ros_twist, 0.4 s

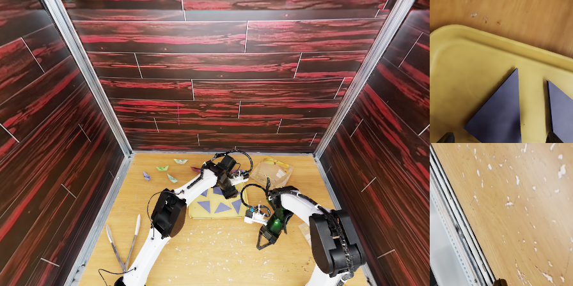R 180 -156 82, -52 50 -69, 53 -44 -72, 0. L 444 -57 39, 17 -38 -91, -93 -37 -1, 62. Camera -57 -1 888, 70 4 -71, 4 -100 -1

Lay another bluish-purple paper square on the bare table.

right_twist: {linear: {x: 0.000, y: 0.000, z: 0.000}, angular: {x: 0.00, y: 0.00, z: 0.00}}
right_gripper: {position: 0.000}
left_twist: {linear: {x: -0.027, y: 0.066, z: 0.028}, angular: {x: 0.18, y: -0.47, z: -0.53}}
left_gripper: {position: 0.062}
